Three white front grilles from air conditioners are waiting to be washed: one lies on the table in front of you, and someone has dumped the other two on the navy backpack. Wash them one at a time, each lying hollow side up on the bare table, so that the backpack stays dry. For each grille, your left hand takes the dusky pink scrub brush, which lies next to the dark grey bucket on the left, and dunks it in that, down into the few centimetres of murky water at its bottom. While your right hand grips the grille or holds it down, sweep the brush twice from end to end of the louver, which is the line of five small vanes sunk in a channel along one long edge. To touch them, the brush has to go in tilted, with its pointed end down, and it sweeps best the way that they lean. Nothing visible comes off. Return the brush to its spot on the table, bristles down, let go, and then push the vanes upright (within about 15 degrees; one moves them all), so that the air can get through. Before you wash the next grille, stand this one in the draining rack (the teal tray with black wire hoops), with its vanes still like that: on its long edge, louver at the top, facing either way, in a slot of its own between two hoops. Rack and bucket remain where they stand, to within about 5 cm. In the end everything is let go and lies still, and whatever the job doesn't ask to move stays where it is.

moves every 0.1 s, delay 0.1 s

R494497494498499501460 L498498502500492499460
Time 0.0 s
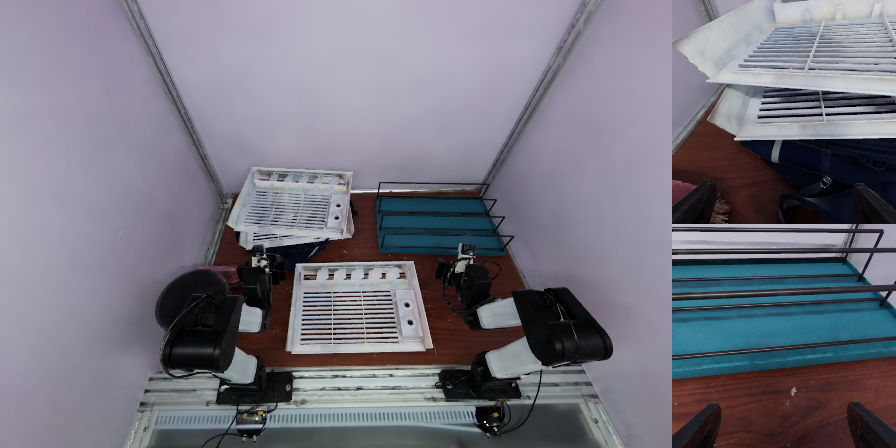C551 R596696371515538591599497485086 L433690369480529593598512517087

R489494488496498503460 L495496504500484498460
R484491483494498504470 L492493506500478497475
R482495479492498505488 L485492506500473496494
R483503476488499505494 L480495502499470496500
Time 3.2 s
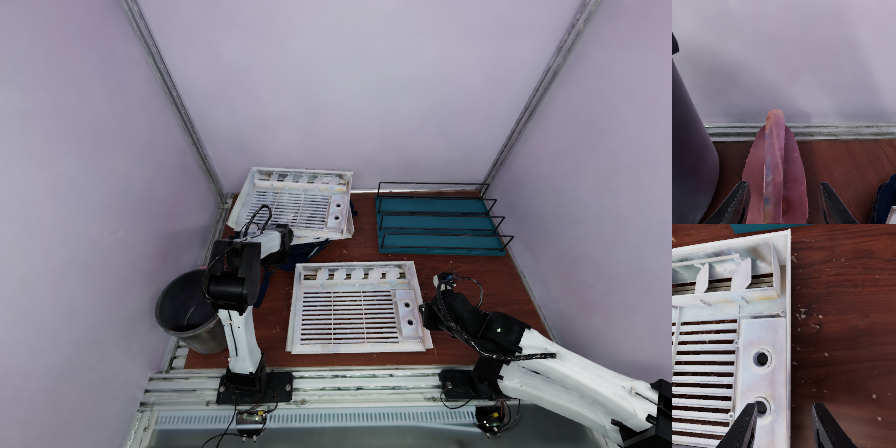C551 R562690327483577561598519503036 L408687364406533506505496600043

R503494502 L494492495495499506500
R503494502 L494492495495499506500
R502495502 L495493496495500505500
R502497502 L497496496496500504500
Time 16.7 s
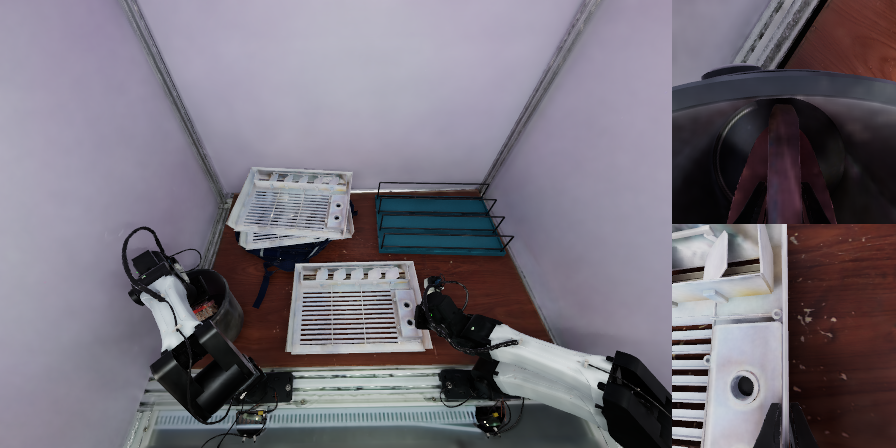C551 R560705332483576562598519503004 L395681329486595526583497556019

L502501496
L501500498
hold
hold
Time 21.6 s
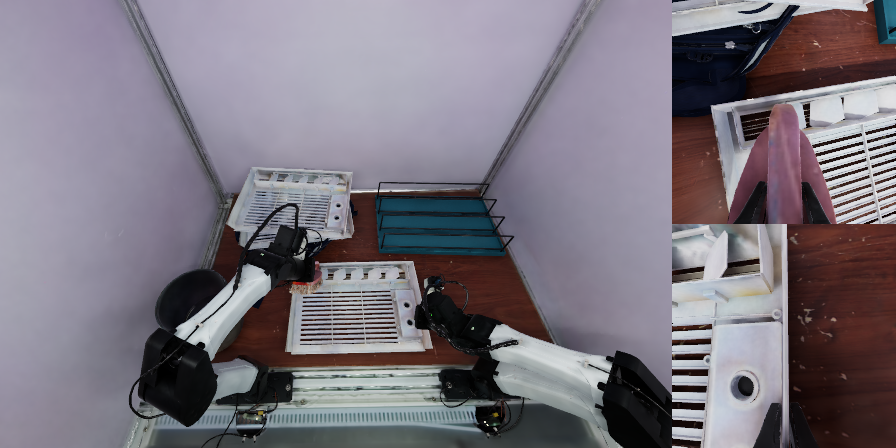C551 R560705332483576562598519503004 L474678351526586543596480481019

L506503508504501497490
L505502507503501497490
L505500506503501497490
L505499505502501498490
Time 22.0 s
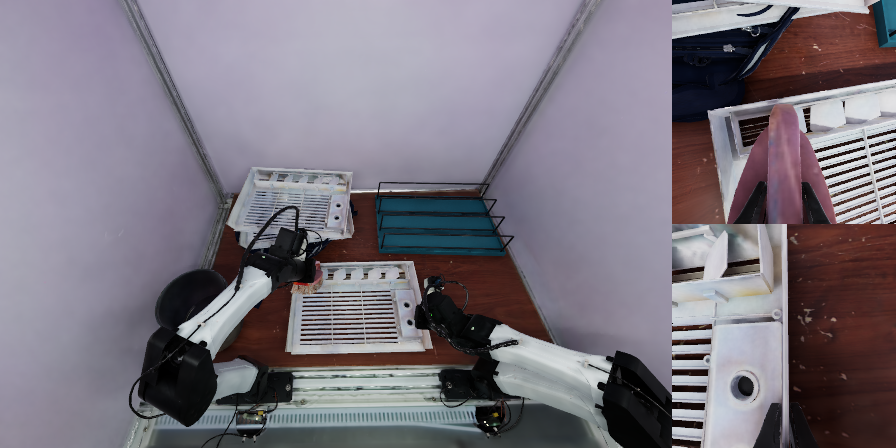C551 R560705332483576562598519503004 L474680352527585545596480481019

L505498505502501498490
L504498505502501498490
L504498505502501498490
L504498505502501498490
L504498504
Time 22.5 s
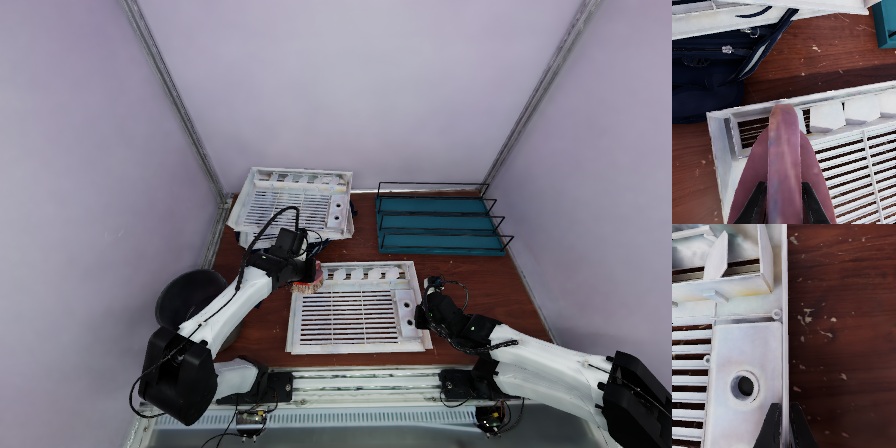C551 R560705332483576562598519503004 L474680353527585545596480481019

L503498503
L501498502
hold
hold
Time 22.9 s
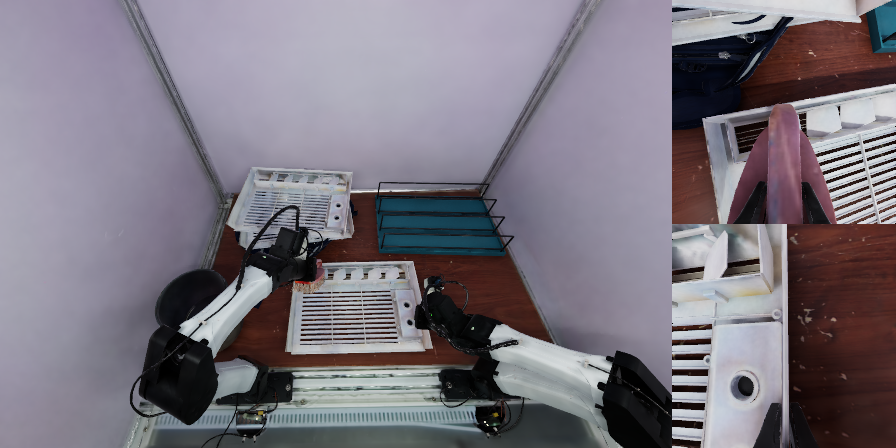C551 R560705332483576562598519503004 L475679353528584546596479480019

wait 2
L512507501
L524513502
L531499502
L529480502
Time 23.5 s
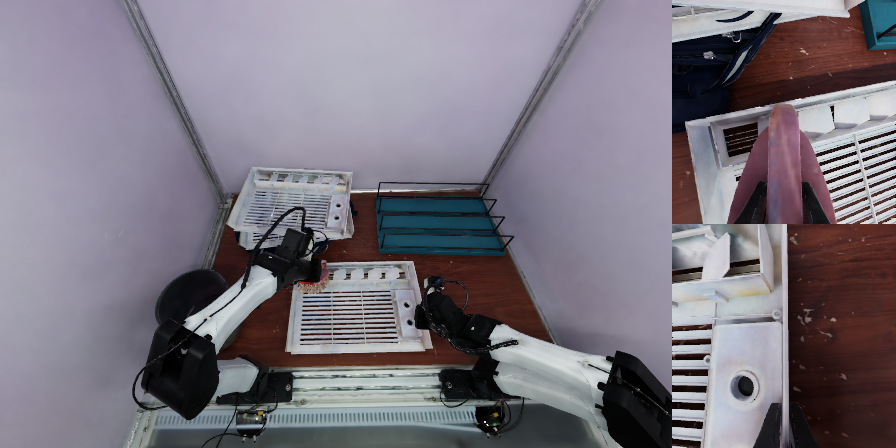C551 R560705332484576562598519502004 L479681354529584546595479478019

L532488501
L532501500
L526516501499496500490
L524520504500495501490
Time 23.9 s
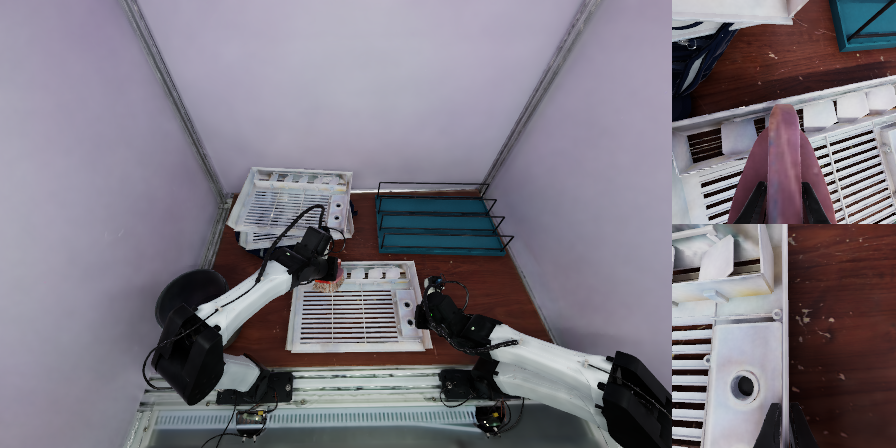C551 R560705332484576562598519502004 L491679353531584545594478476019

L525498503501495500490
L526478500500496501490
L532487499
L532501500
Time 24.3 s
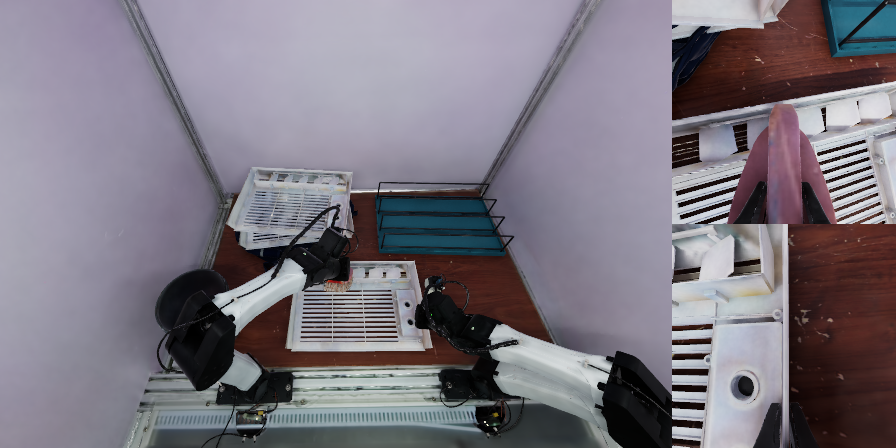C551 R560705333484576563598519501004 L503678354531583546594478476019

L525517500499497501490
L524521503500496502490
L526497503500496501490
L528477499
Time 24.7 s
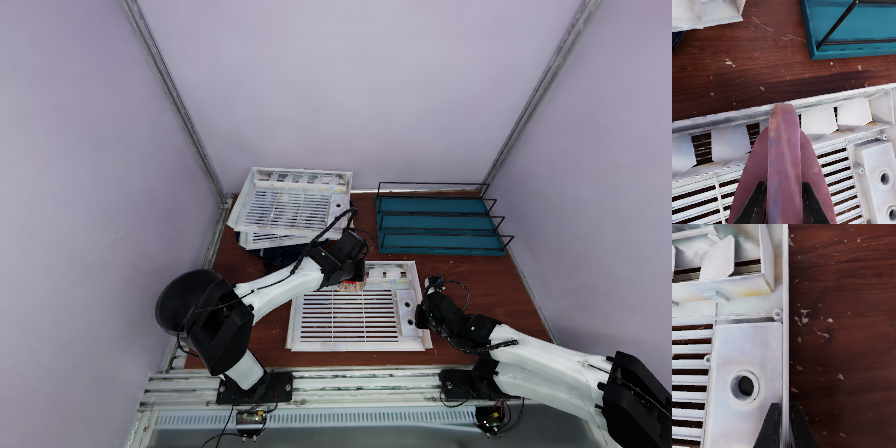C551 R560705333484576563598519501004 L509682355529583547595479478019

L534487498
L531502498
L525518498499497502490
L524524501499496503490
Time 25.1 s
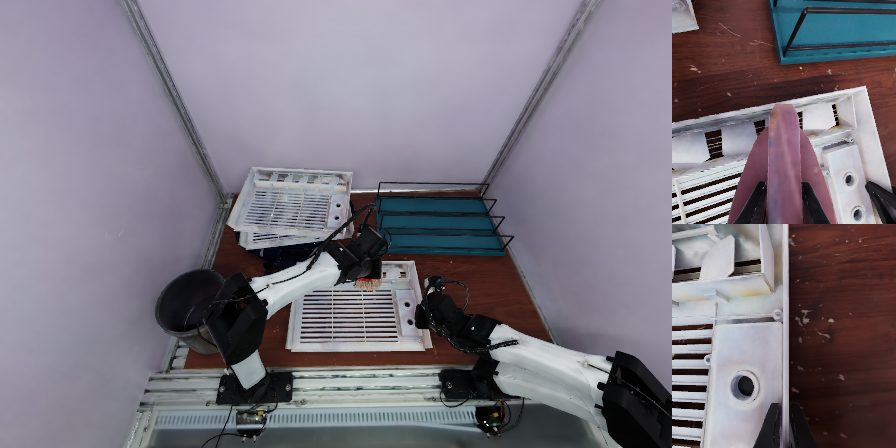C551 R560705333484576563598519502004 L521679354532583546594477476019

L525497504501498500490
L526478501500502498490
L530488500499505495490
L529502499499506494490
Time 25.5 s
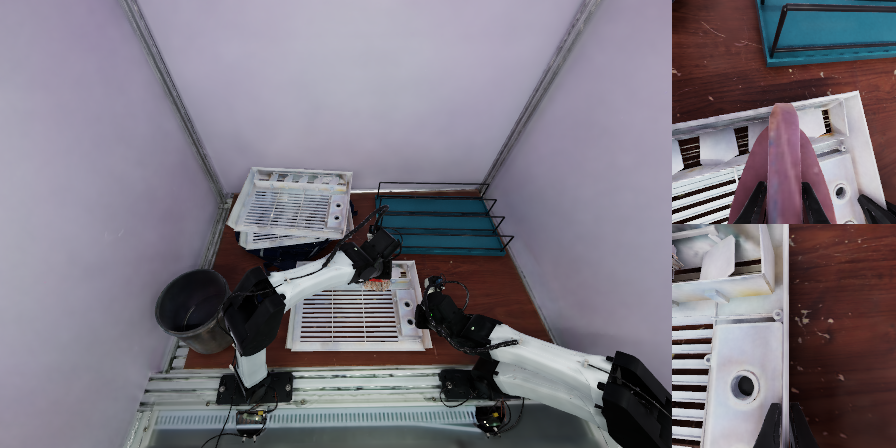C551 R560705333484576563598519502004 L529679355532583546594476476019

L525518499499506495490
L527524502500507494490
L523496501501506495490
L519465500501506495490
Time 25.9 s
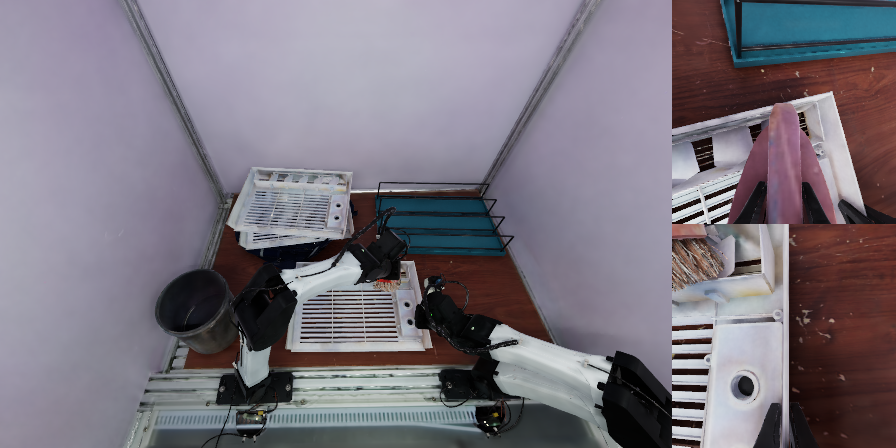C551 R560705333484576563598519502004 L536683356539581544591471472019

L502460499501501500490
L482460497501496505490
L467474495500492509490
L454481495500491511490
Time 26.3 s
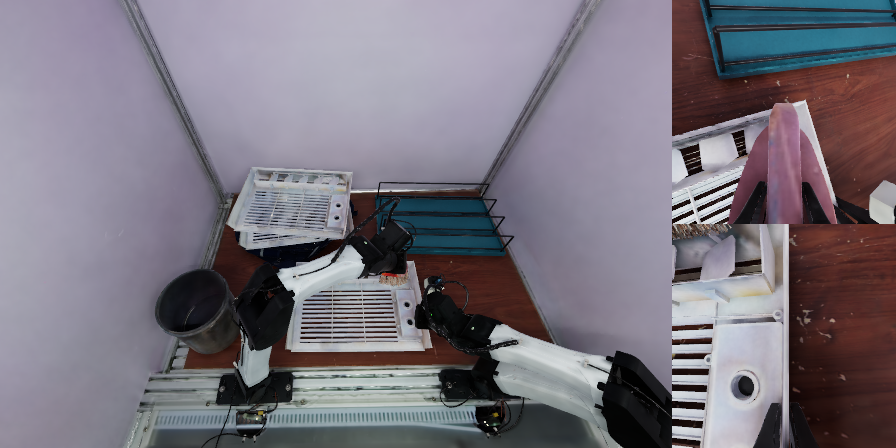C551 R560705333484576563598519502004 L538675356542581542590469470019

L448480499502490509490
L452480500503491506490
L447486502503492505490
L445491504503494504490
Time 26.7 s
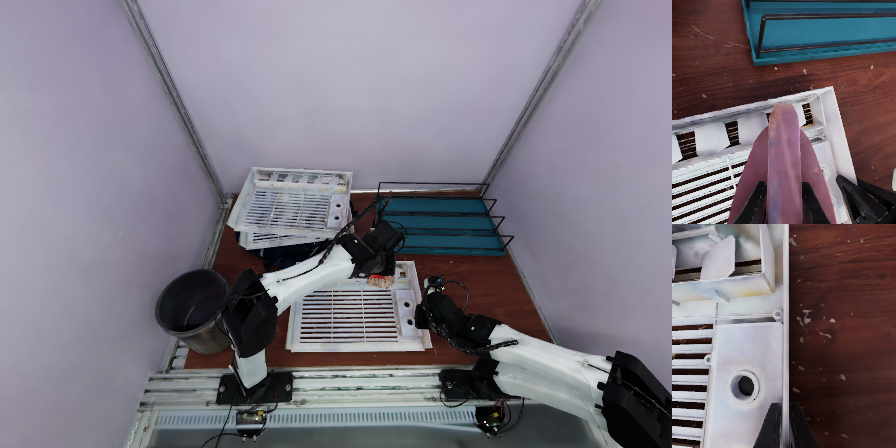C551 R560705333484576563598519502004 L526671353533584543594475476019

L447493504503496504490
L449491504503497502490
L452488503503499501490
L455489501503500500490
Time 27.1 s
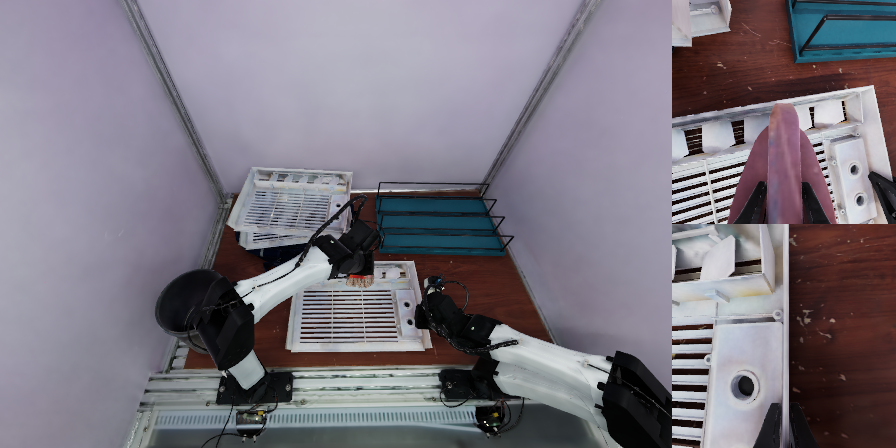C551 R560705333484576563598519502004 L512672354529585544596478480019

L455490501503501500490
L455491500503502500490
L458492500503502500490
L458491501503502500490
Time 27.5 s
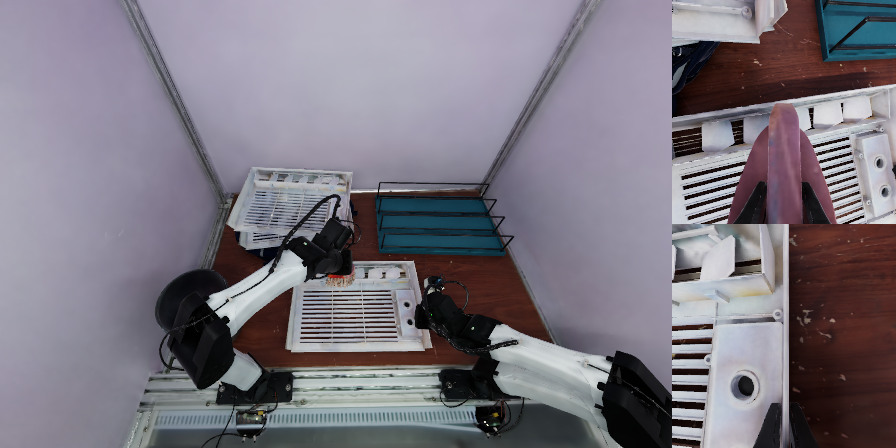C551 R560705333484576563598519502004 L497672354528585545596478481019

L458492500503503500490
L459493499502503500490
L460497497502503500490
L466500496502504501490
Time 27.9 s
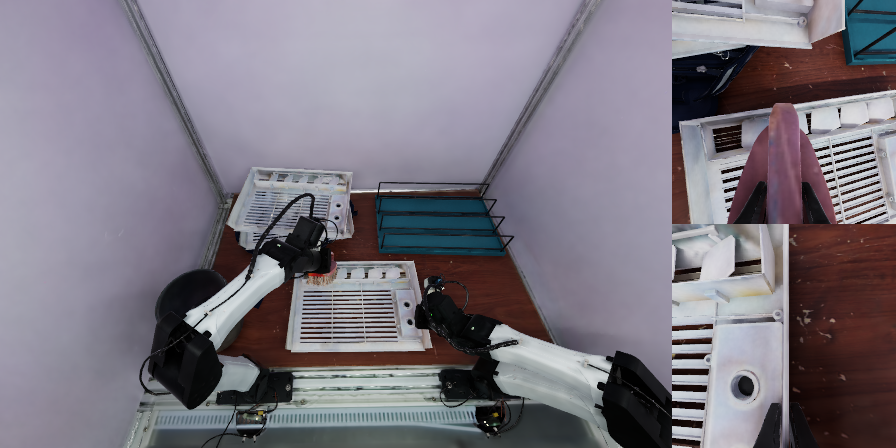C551 R560705333484576563598519502004 L483671355528584546596478482019

L476501495501504501490
L488505496501504501490
L496508497501503500490
L498508497
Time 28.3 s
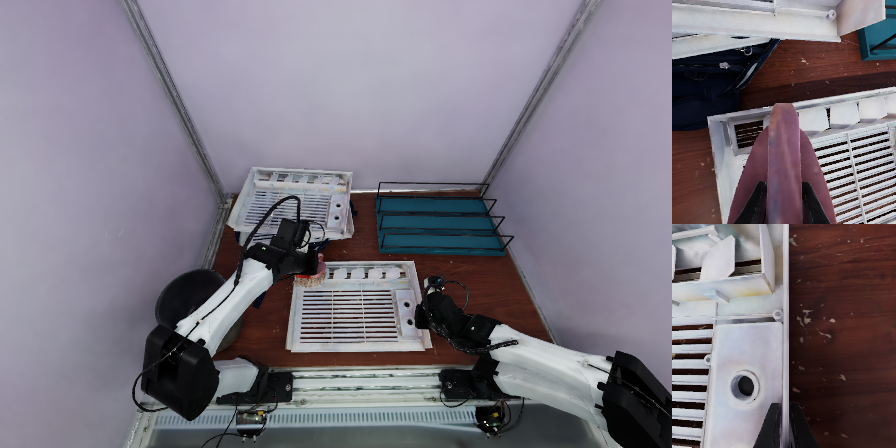C551 R560705333484576563598519502004 L476674354528585545596479480019

L498505500
L498502503504500499490
L498502503504500499490
L498502503503500499490
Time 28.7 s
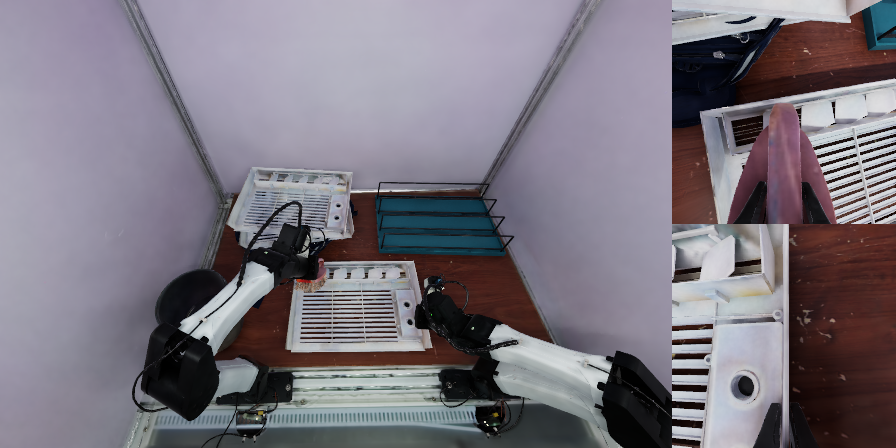C551 R560705333484576563598519502004 L476678353528585544596479479018

L498501503503500499490
L498501503503500499490
L497502502
L497500502
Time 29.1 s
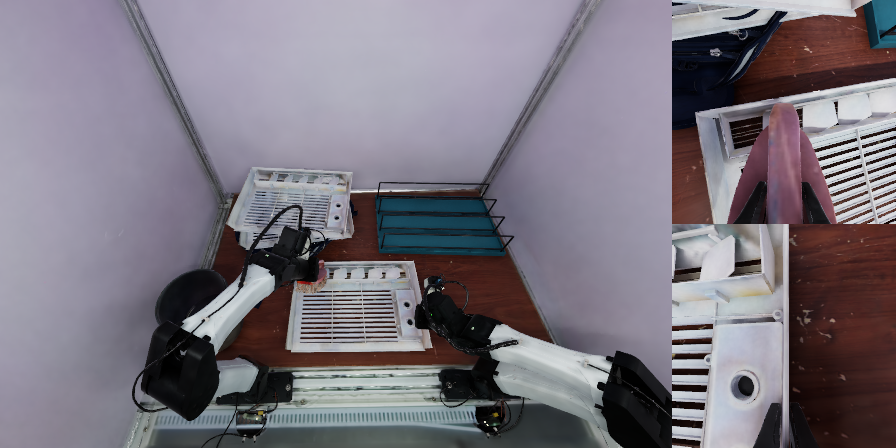C551 R560705333484576563598519502004 L477680353529585545595478479018

L497499501
L497498501
L497498501
L497497501
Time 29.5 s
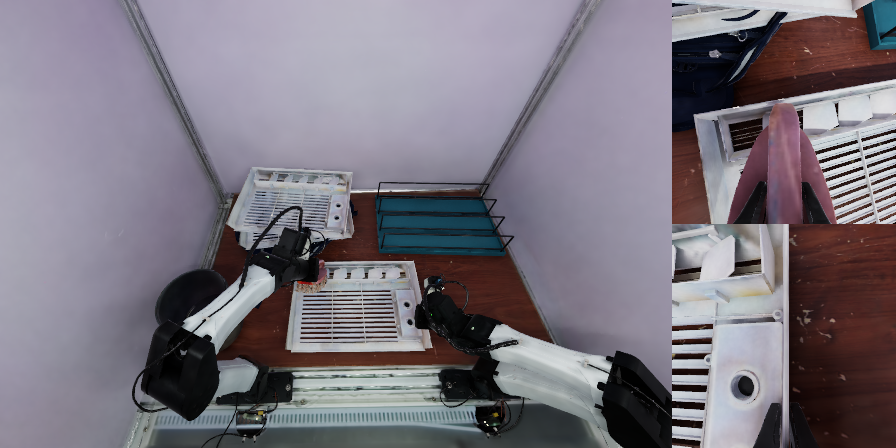C551 R560705333484576563598519502004 L477681354529584545595478479018

L497498500
L497498500
L498498500
L499497500
L499497500
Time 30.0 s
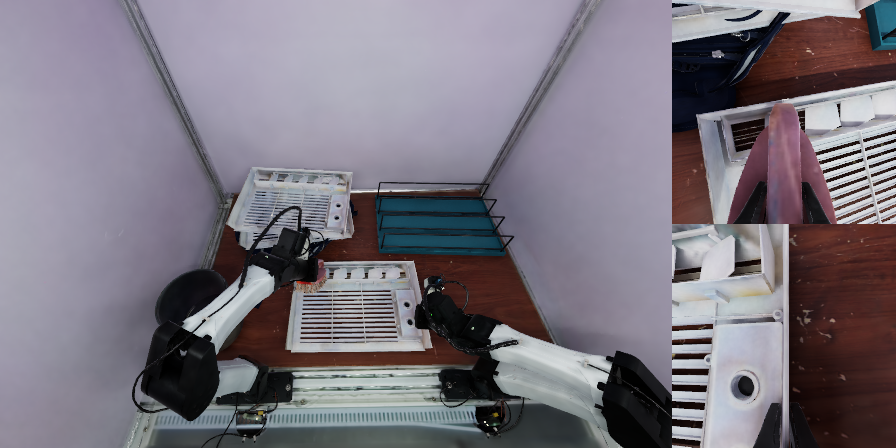C551 R560705333484576563598519502004 L476681354529584546595478479018

L499498500
hold
hold
hold
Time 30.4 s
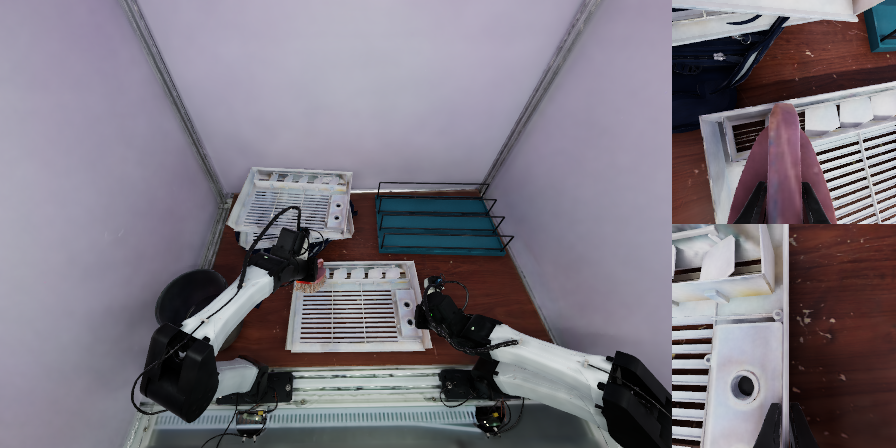C551 R560705333484576562598519502004 L476680354529584546595478479018

hold
L511506502
L522511504
L530497504
L534483504
L533488505
L532504504499497501490
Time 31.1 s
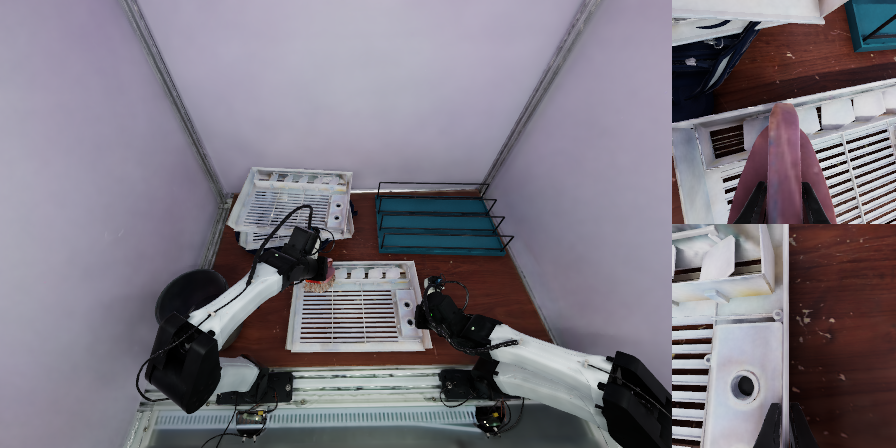C551 R560705333484576562598519502004 L485678354532583546594477476019

L528522502498495502490
L528528503498495502490
L530503506500495501490
L530481505501496501490
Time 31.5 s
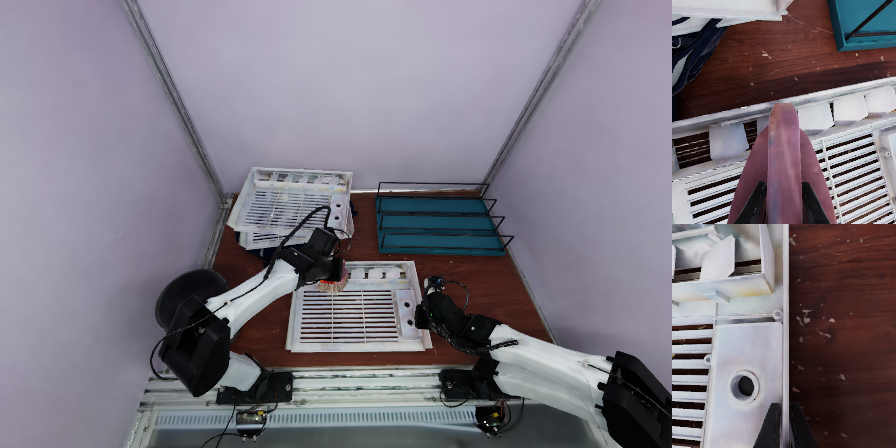C551 R560705333484576562598519502004 L494681354531584545595478476019

L533489504500496501490
L533504503500497501490
L528523501498496503490
L528530502498496503490
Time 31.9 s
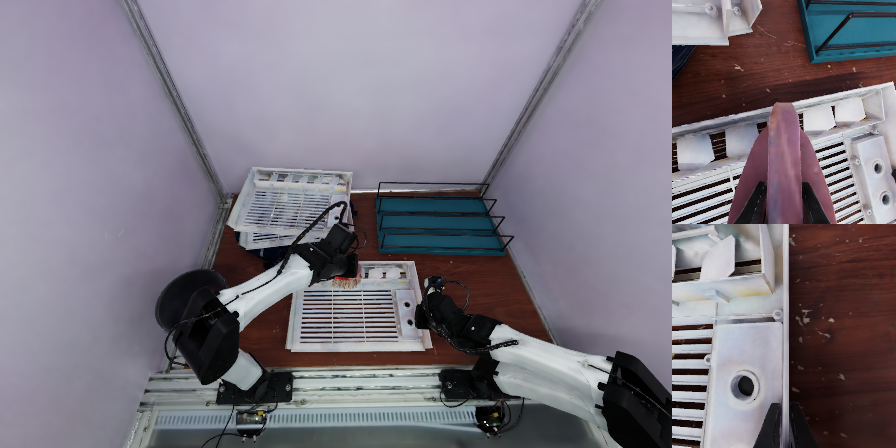C551 R560705333484576563598519502004 L505678355532583545594477475019

L531502505501496501490
L533478503501496500490
L537487502
L533505501500497501490
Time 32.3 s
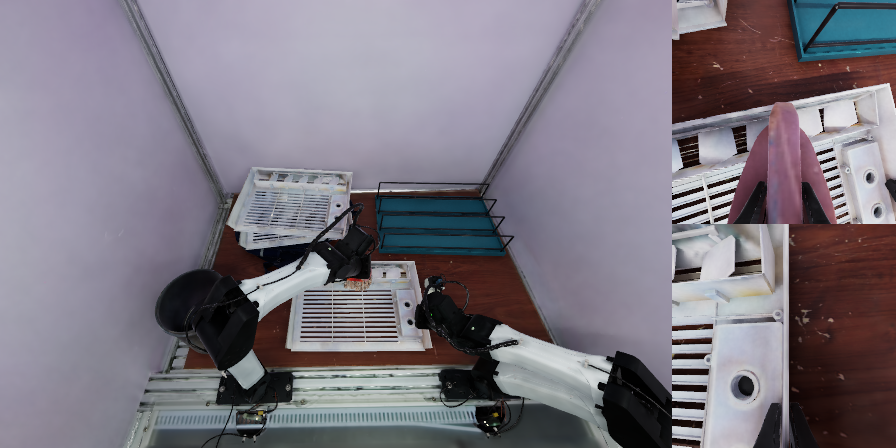C551 R560705333484576563598519502004 L515678355532583546594476476019

L527526500498496504490
L527535501498496505490
L529506504500498501490
L530478504502501496490
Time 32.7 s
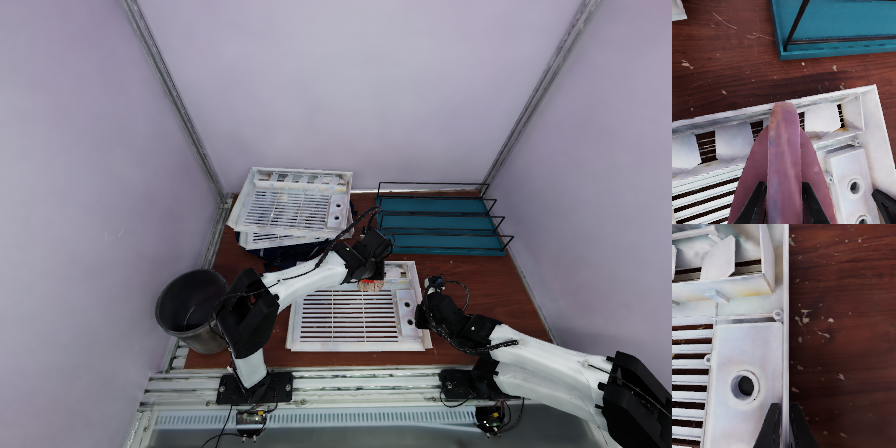C551 R560705333484576563598519501004 L523682355530584545595478477019

L532489501501504495490
L530507500500506494490
L530527499498507496490
L532536499498508496490
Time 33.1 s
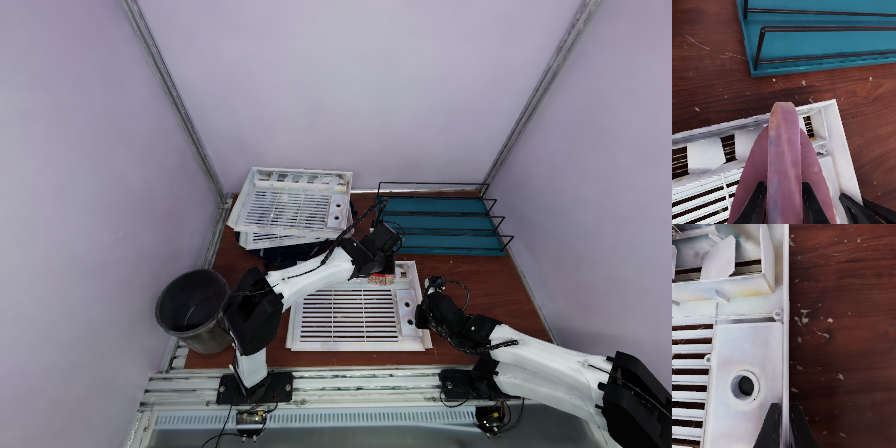C551 R560705333484576563598519501004 L532677357538581545592471474019

L528507498499507496490
L524475497500506496490
L514449498501503497490
L504440497502500500490
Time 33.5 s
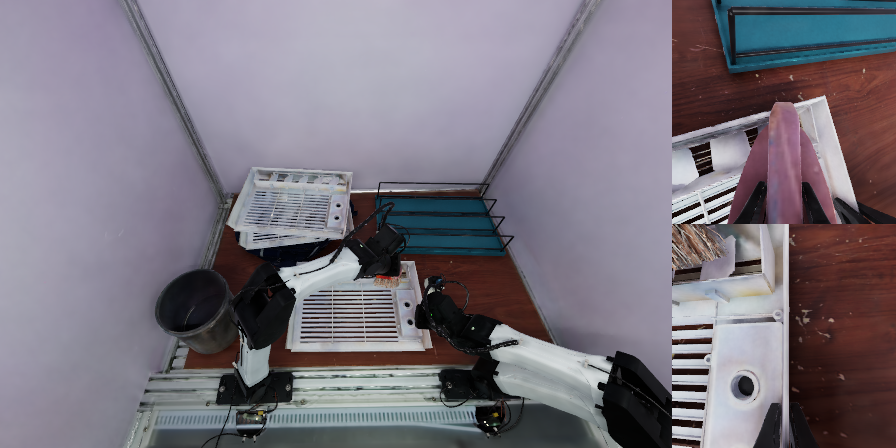C551 R560705333484576562598519502004 L538674358545579542589466469019

L496465494500500503490
L492488491498500506490
L493501491498500506490
L497500494500500504490
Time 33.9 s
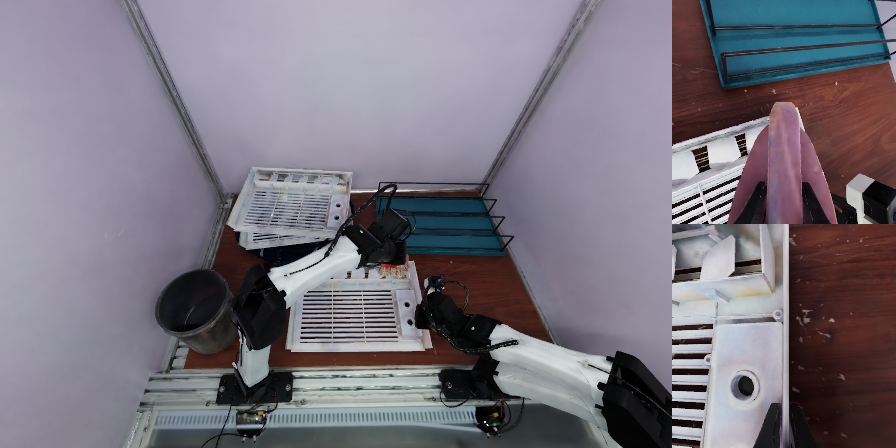C551 R560705333484576562598519502004 L538666358544579542589467469019

L501496497
L502494498
L502494499
L502494501
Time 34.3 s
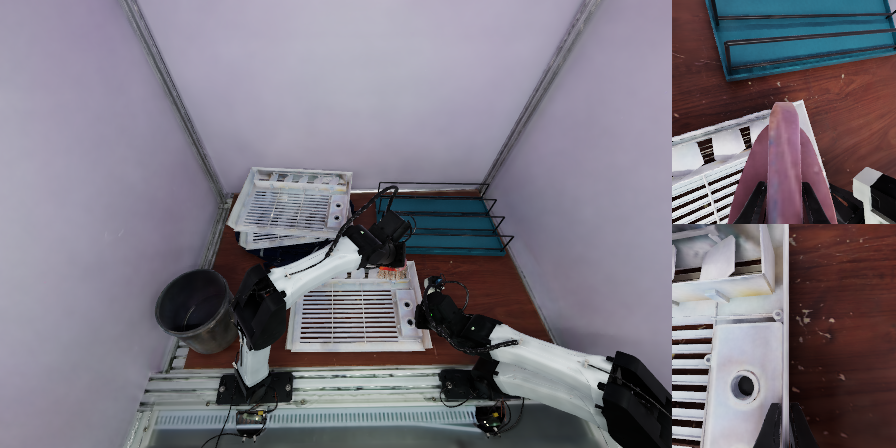C551 R560705333484576562598519502004 L538667356542581541590469469019

L500496502
L500498502
hold
hold
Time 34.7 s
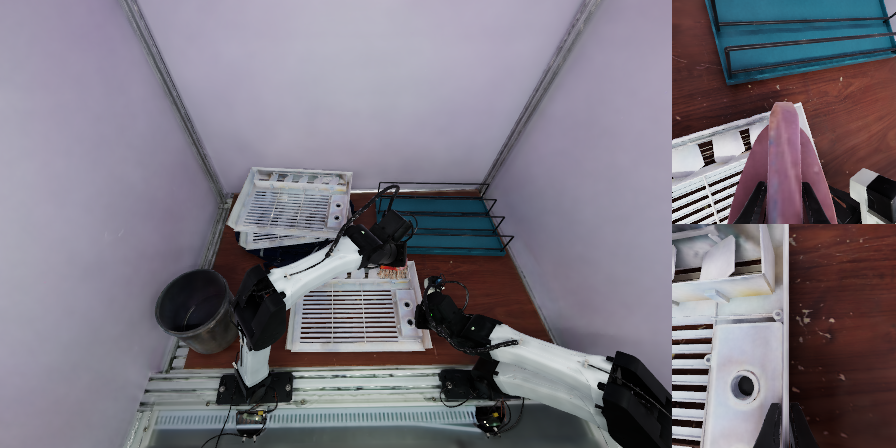C551 R560705333484576562598519502004 L538666357542580542590469469019

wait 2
R500500500500500500527 L486497500501494502490
R500500500500500500527 L471495500502487505490
R502501499499500499518 L457495499503482507490
R506504497498501497500 L449497497503479509490
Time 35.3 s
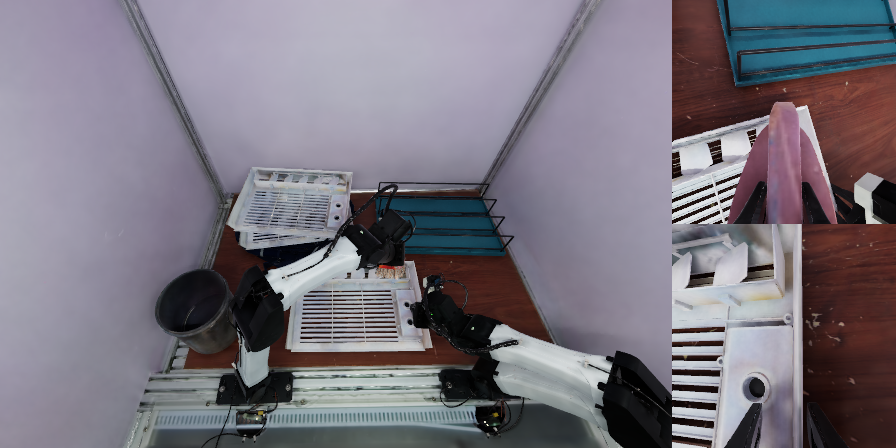C551 R558704333481575563597522504029 L534664357538580546592472473018

R507505497498501496500 L446502497503478510490
R507504497498501496500 L445507498503478510490
R507503497498501497506 L444511498503478511490
R507500498498501497506 L444511498503478510490
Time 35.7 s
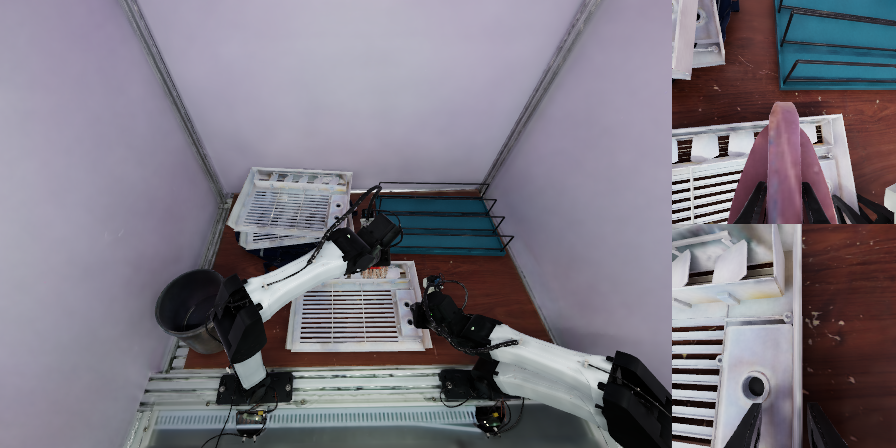C551 R558704333481576562598521504031 L520662356523580556597480489018

R507486497 L444510500504477510490
R507472496 L443509501505477510490
R505464497501498499500 L442509502505478510490
R505467497499496496500 L440509504505478510490
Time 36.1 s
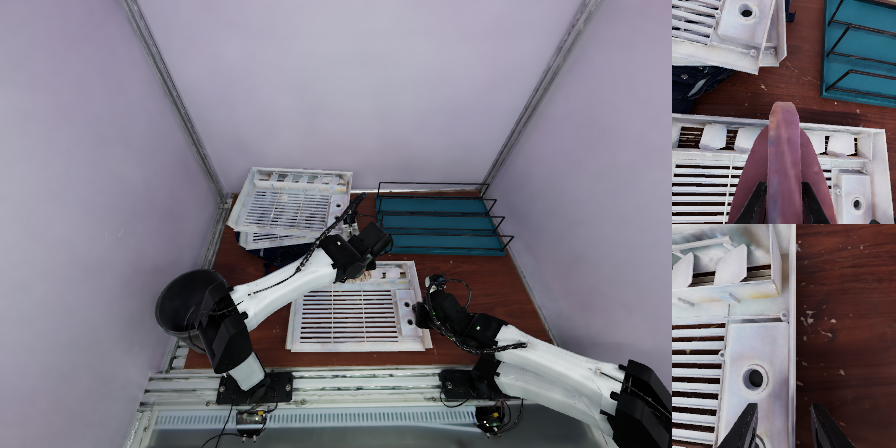C551 R559699332481576563598521504035 L507663354507578562599487506018

R504478497496492492500 L439509507505477510490
R501486498493489490500 L439508508506477510490
R495491501493485490500 L440509508506477510490
R490494504493482490500 L440510507506478511490
